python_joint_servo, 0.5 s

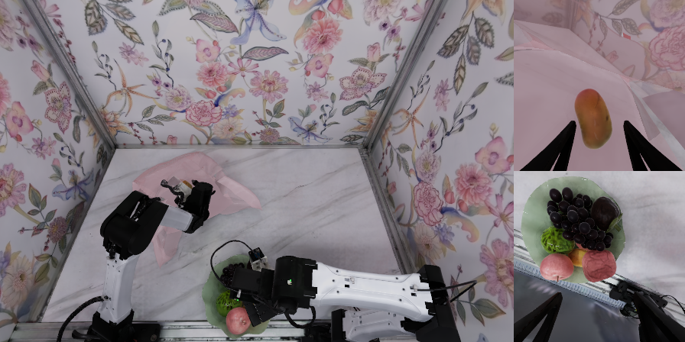R joints 80 70 64 -78 10 54, 61 -102 160, 19 7 -98, 44 -90 2, 94. L joints -27 127 61 34 -49 -52, 495 198 39, 84 43 -34, 55 -72 43, 64. Camera -127 -62 884, 64 -1 -77, 0 -100 1
right.servo_j([1.403, 1.230, 1.122, -1.356, 0.175, 0.941])
right.gripper.move(0.094)
left.servo_j([-0.473, 2.211, 1.072, 0.586, -0.864, -0.914])
left.gripper.move(0.064)

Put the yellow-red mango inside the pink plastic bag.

right.servo_j([1.371, 1.226, 1.009, -1.228, 0.161, 0.820])
left.servo_j([-0.543, 2.148, 0.987, 0.527, -0.919, -1.009])
left.gripper.move(0.065)
